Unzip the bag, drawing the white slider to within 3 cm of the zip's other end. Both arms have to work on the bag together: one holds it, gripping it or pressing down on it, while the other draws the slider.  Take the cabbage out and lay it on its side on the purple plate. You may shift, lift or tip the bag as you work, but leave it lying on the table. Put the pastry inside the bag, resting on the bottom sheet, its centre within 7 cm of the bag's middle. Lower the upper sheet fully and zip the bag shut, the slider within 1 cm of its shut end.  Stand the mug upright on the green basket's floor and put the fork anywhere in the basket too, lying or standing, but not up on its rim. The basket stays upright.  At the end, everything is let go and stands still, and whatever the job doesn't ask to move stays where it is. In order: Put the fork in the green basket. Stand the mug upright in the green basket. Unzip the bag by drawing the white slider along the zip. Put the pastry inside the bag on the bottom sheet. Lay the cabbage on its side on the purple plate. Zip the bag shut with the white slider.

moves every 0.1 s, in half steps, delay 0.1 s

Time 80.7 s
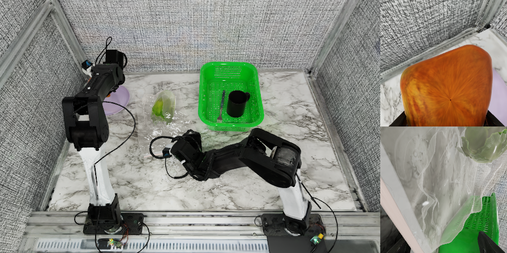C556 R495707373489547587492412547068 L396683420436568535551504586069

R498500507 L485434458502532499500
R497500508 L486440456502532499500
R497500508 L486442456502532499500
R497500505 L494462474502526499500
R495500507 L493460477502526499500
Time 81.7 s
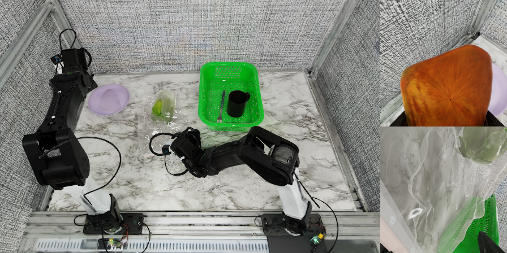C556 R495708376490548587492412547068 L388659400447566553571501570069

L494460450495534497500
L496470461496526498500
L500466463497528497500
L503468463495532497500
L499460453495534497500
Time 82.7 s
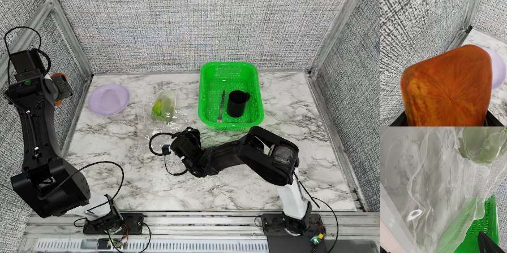C556 R494707377489547587493412547068 L380642379462569562586502552069

L510456475503530497500
L511466482502528499500
L510468484503526497500
L507470486503522497500
L511470491503522497500
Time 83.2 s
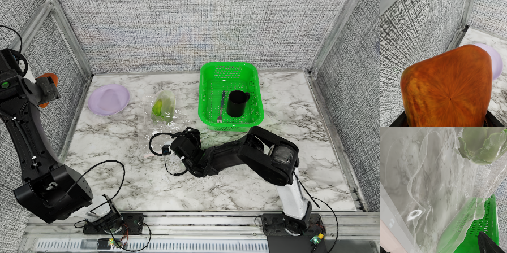C556 R494707377489547587493412547068 L379636372468569565590501543069

L510470497504520499500
L509476498504518499500
L507482499504518499500
L506482500504516499500
L504478502504516499500
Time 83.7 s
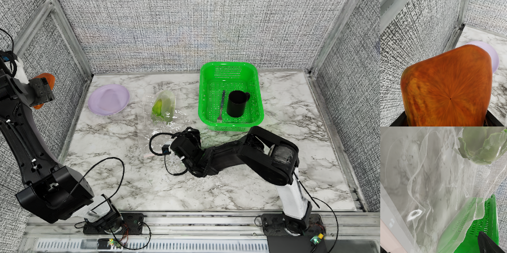C556 R494707377489547587493412547068 L379633369471569566592501539069

L505480506504514499500
L506486510504512499500
L506496513503510497500
L505498515503510497500
L503496516505510496500
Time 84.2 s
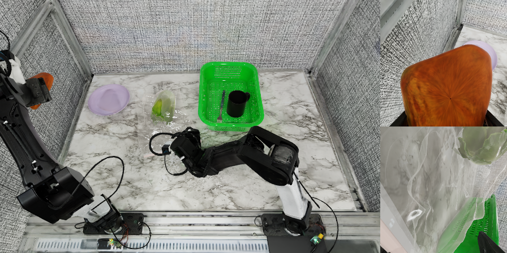C556 R494707377489547587493412547068 L379630368472569567593502537069

L503496516506510498500
L500496516504508499500
L500496513
L498494510
L497494505
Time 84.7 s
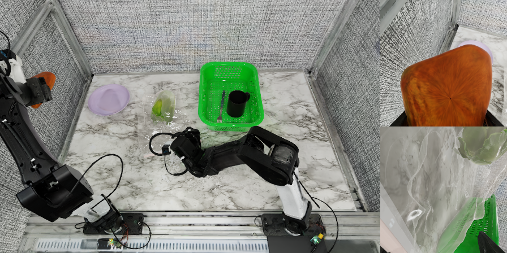C556 R494707377489547587493412547068 L380631369476569569595500533069

L497494503
L497494503
L497496503
L497496500
hold
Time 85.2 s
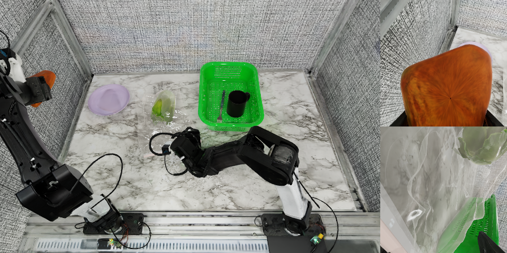C556 R494707377489547587493412547068 L380630370476568570595500532068

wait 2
R498482504
R498466507503500500500
R496434514514500501500
R491400521524500503500
R491370523532502507500
R491354526538504510500
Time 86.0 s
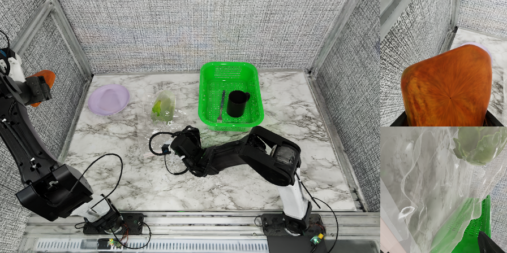C556 R494703377489545589490411544068 L380630370476568570595500532068

R492352525538504510500
R494358524536504508500
R492368525531504508500
R491372526528504508500
R491382526523504509500
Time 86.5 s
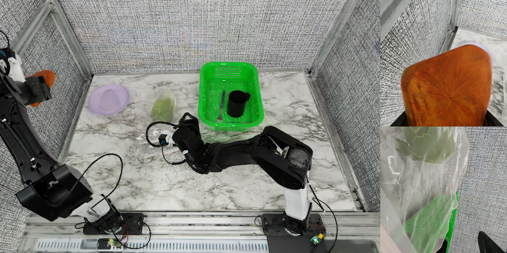C556 R492684381487527595491404526068 L380630370476568570595500532068

R495392525522504510500
R504416507516504510500
R509436492511504509500
R516452463505504509500
R525466439501504507500
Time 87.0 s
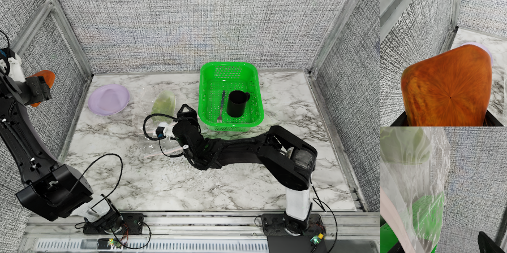C556 R492675382487521597493402520068 L379630370476568569595500532068

R526484425496506511500
R525496428492508515500
R525508449487514527500
R527518467480520535500
R525522474477522544495
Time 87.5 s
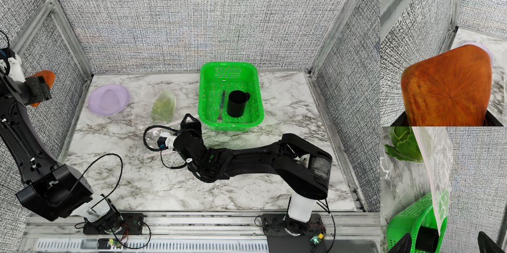C556 R494676370486525596499403525068 L379630370476568569595500532068

R523524475475522548495 L500500500500500500505
R519520473475522551492 L500500500
R516518473475520553495
R512518471473520555494
R509520471473518555500
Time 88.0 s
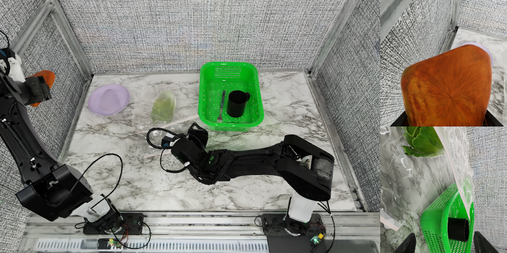C556 R498684365490538592529413539058 L379630370476568569595500532068

R511524472472520553495
R511526472470520552500
R513528475469522550495
R513528478471522549500
R514528483471524549500
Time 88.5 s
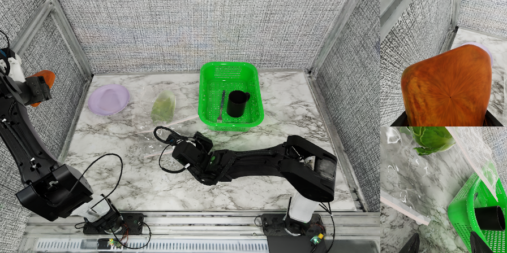C556 R499690361488549586554431547051 L379630370476568569595500532068

R514530485469526547500
R515528493470528544495
R516528497470532544495
R516530500470532542494
R515534503469534540500
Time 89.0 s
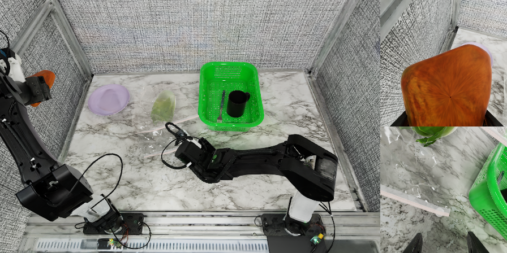C556 R501698360486562577579459547044 L379630370476568569595500532068

R514538504466534537495
R514542504465534536500
R510544505466532534500
R507540508467532536500
R500536513472526529500
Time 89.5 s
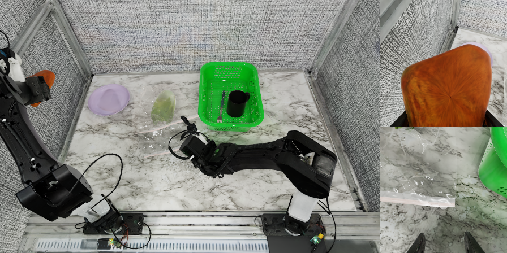C556 R504705361486572568592483536039 L379630370476568569595500532068

R497530515480520523500
R492524515485514516500
R486514517492508512500
R483504520498506510500
R483500523501504507500
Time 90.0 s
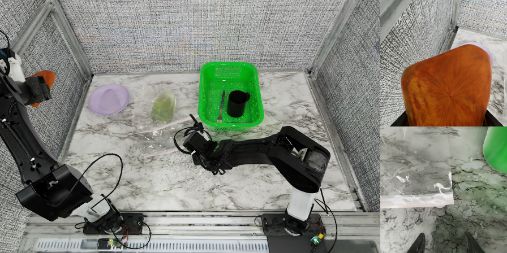C556 R506712362486578560596496528039 L379630370476568569595500532068

R484500524502504506500
R485500526501502504500
R487500525
R487496519
R489492515
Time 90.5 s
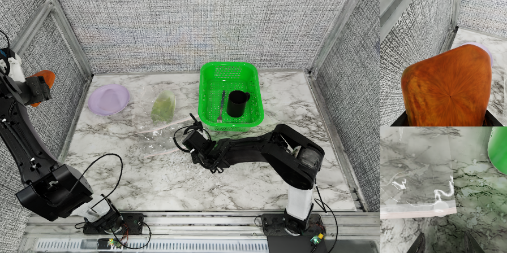C556 R505714365485579560596498526039 L379630370476568569595500532068

R489490512
R489490512
R491490511
R491490511
R495494510
R500498506
